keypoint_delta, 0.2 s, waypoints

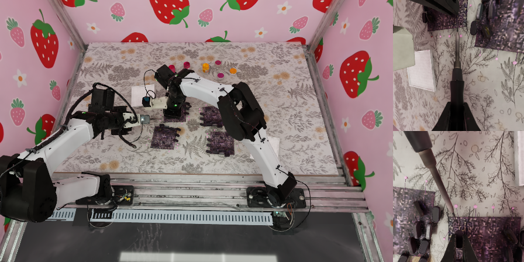R -130 802 491, -34 94 0, -1 -1 100, 9. L -264 755 445, 26 83 50, 3 51 -86, 15. Camera 832, -2 89 46, 100 2 0

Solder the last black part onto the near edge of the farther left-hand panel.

R502513499503501507503502488 L506507503499492511500507486
